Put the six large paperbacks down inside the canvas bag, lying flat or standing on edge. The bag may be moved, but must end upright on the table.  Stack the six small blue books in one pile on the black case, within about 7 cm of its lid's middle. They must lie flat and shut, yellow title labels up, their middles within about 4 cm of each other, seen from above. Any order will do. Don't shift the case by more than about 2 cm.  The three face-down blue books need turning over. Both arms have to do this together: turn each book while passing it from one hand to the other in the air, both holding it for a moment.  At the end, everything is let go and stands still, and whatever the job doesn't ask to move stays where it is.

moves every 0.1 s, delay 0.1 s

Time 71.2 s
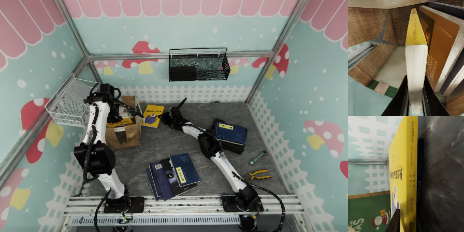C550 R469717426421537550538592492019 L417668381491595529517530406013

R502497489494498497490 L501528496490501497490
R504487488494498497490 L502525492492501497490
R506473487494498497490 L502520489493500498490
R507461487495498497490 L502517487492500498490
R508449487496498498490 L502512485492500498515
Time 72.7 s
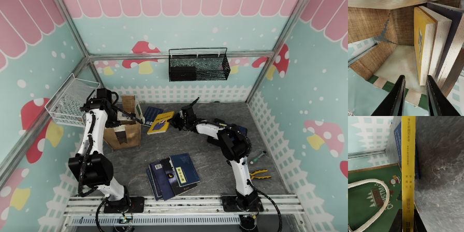C550 R489695398423549540540587470013 L418661373490590543515544411027

R528402466508501522490 L543464475527504499529
R529405464508501521490 L559478475522505497516
R529410463507500520490 L562483474519504495500
R530415462507500519490 L562484474519502494500
R531420461506500519490 L559485473518500494500
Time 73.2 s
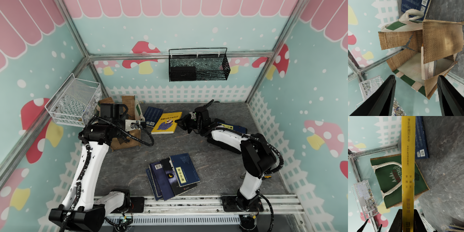C550 R502675382418539541526590466013 L441648359500571571504571429055

R521435473506500515490 L557485473518498493500
R511449485506499512490 L555483475518496493500
R502462496506499509490 L554483476519494492500
R501471499505499507490 L553482477520493492500
R502471499506499507490 L549487487522493491500
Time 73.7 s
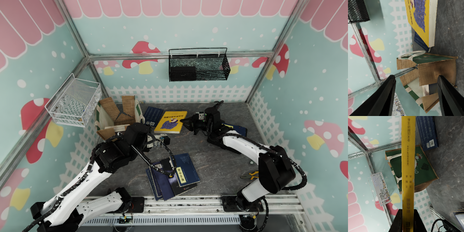C550 R508664374415532542518592465013 L472643343519555582498583445055

R501471499507499507490 L547491497524493489500
R501471500507499507490 L532501517522493489500
R501473500508499506490 L521504530521495489500
R500477500507499505490 L509496528516495490500
R500485500505500503490 L505486518512497491500
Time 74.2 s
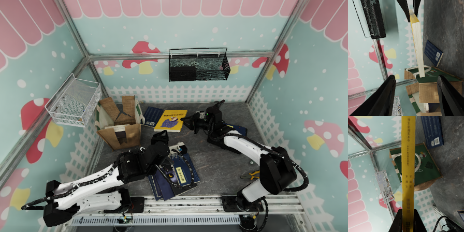C550 R508659374414527542514594468013 L488649343523536591500593463055

R499494501 L505478508509499491500
R500501501 L503484504506499493500
R500503501 L500491503503498496500
R500504501 L499495503502498497500
R500504501 L498497502
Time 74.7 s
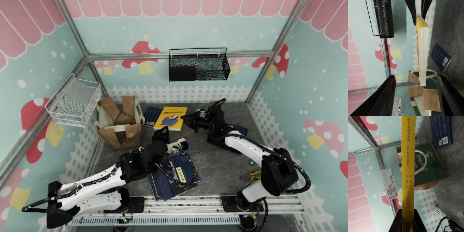C550 R508656374413523543511595471013 L490645345525527593507595470055

R500503501 L498499502
R500503501 L497501501
R500503501 L497502501
R500503501 L498501500
R500503501
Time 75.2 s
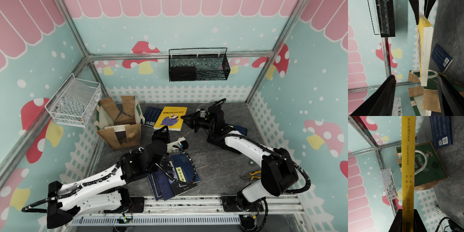C550 R508656374413523543511595471013 L490645346524526594509596472055

R500503501
R500503500
R500503500
R500503500
R500503500 L502508507
R500503500 L504516514
R500503500 L506521521500501499500
R500502500 L511523523
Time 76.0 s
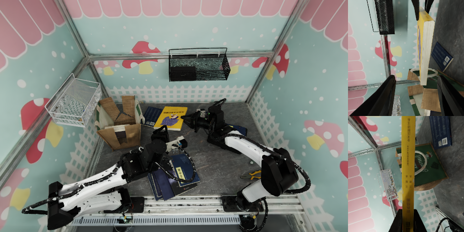C550 R509656375413524544511595471013 L488647349521526594510596472055

L515515523500503498500
L516507522501504497500
L516502521502504497500
L514501522502504498500
L512499515502504498460
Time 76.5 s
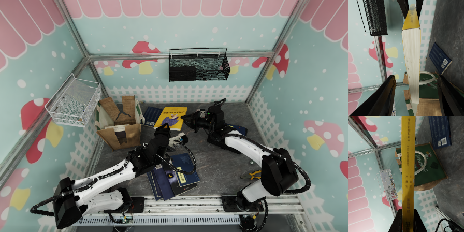C550 R509656374413524543512595471013 L490654357520527594510595471055

L510497508501504498460
L509494503501504498462
L508495502501504499484
L508496501501504499488
L508496501501504500488
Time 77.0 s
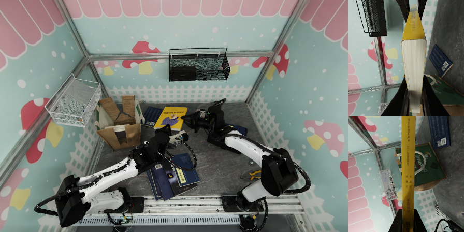C550 R509656374413524544512595471013 L491655360520526594511595471013

L507496501501503500488
L507496501501503500490
L507496500501503500490
R499500499500499500532 L505496500
R498500499500499500532 L503496500
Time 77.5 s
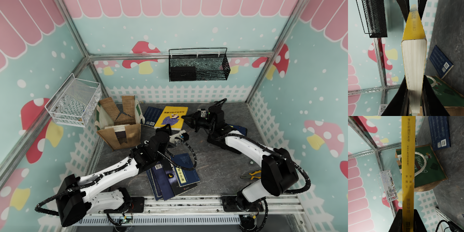C550 R509656375414524544512595471013 L492654361521526594511595471013

R498501499499499500524 L502497499
R499505499 L497491500502498497490
R499505499 L496491500502498497490
R500505499 L497491500502498497490
R515501491 L490492502502498497490
R532497483 L484493503502498497490
R544507472500497497500 L475476504499495495490
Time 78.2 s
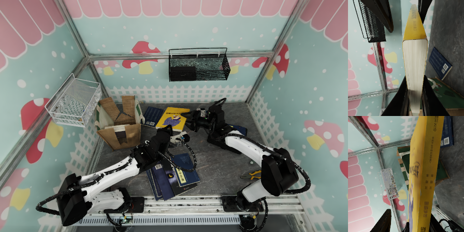C550 R509655374412522543511595472044 L493656361524528593507595470013

R550520464502494495500 L468461504497492494490
R540547458505487491500 L465447504494489494490
R530568454506481488500 L466437503493488492490
R525579452508478487500 L461443500491487492490
R525577450510476487500 L457455499487486494490
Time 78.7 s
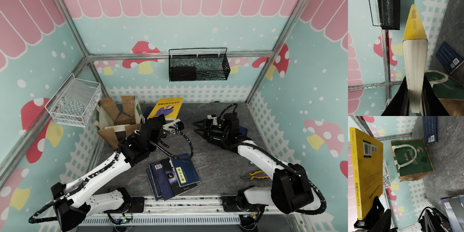C550 R525661364410524537517596478044 L485638363519527594516594470013

R525571450513476488500 L451478499483485496490
R524569450514475489500 L447493498481484496490
R523572450513475489500 L441509494480484496490
R522575449510476489500 L438514491480485495490
R513571453507480492500 L438516489481486494490
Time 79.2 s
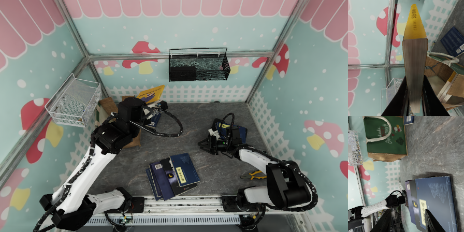C550 R535690348408535515536593500044 L463616363503537593535587465013

R505564458506484495500 L440515488483487493490
R496556467504489497500 L443513488484487492490
R490548476504494499500 L445512488485488491490
R491529486504497500500 L446511489485489490490
R497515494503500500500 L447511490485490490490
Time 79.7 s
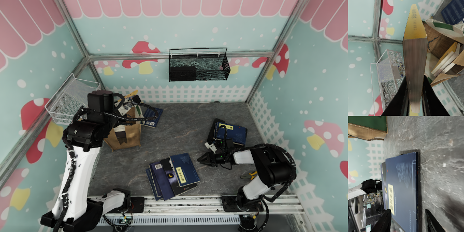C550 R535713336409541502541591510044 L435616359486551585551577462013

R501504501 L469513494488495493490
R503504498 L492514497491501495490
R504507494497501499500 L508514499493505497490
R505508493495501498500 L508510500496505497490
R504508492495501498500 L504507502497502498490
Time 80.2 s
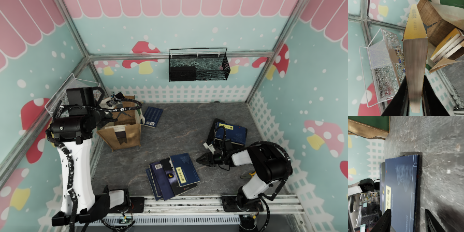C550 R533713337408539503539591516044 L423618356482560578560570460013

R503508492496501498500 L502505503
R503506493496501499500 L501505502
R502504496 L500504502
hold
hold
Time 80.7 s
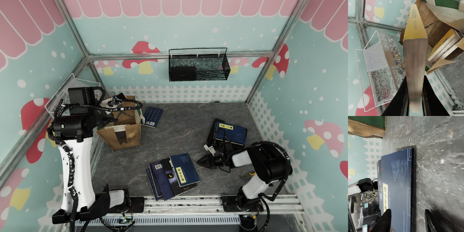C550 R534715335409541503541590513044 L424619357484562576560568457013

hold
hold
R494503499500498500500 L496510507495499499490
R488507497500497500500 L492520515490499498490
R482505496501496500500 L490529521485499498490
R480502495501497500500 L488534523483499497490
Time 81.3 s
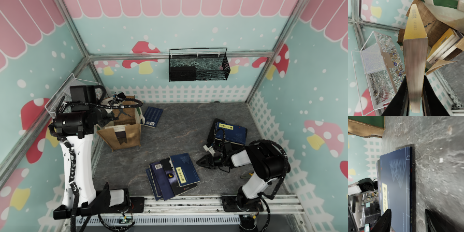C550 R533716334408540501540591512044 L423622359485566573561565454013

R480502494499497499500 L488534520483500498490
R481502494497496499500 L489532517483500498490
R480503495497494499500 L492532515483504502490
R480503496496492499500 L494534515481508505490
R479503495496492500500 L499536511481516511490
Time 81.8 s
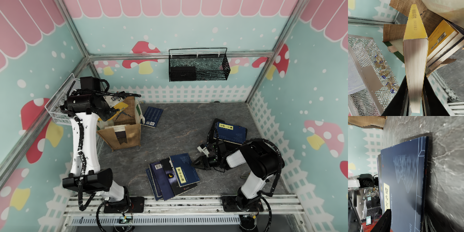C550 R525716332408539493538592513044 L418635370486580558562553442013

R479503492495491500500 L502536508481522516490
R479503490494490500500 L504535504482526520490
R479503489494490499500 L505536504481528522490
R486503490495493499500 L502543507480527520490
R493503491496495499500 L497548511479526517490
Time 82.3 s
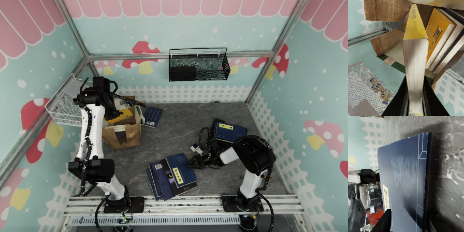C550 R517716330409537482535593513044 L420646376485588546535548420013

R499503494497498499460 L489554512479518508490
R502503495497498499460 L484556511480511501490
R500500495499497500478 L484554509482506496490
R500503496500498499480 L484550505483504493490
R500504496500498498481 L492542501485503494490
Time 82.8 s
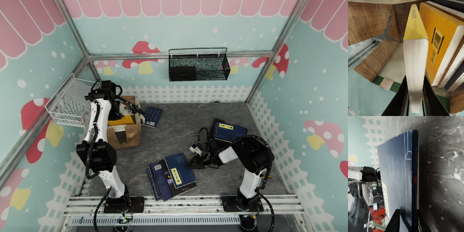C550 R517716330409536479534593511021 L417663383486594531518533407013

R500505496500499498481 L499535499487503495490
R502495496 L503526494490503497490
R504485497500499497490 L504522489491502497490
R506471498 L504517485491502498490
R509462499500500497482 L504515484491502498490
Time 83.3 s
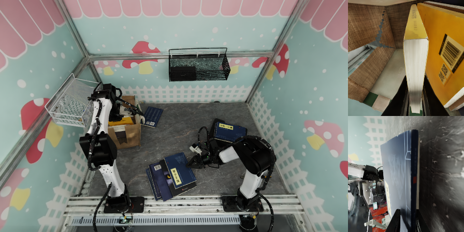C550 R517713330409535478533594512018 L414675387490596524517526405013

R511458499499500497485 L504512483491501498515
R513455500499501497488 L504511483491501498515
R514449503499502497490 L504511483491501498513
R515444504499504497492 L504511481491501498500
R517435509500509500492 L504500479494501498500
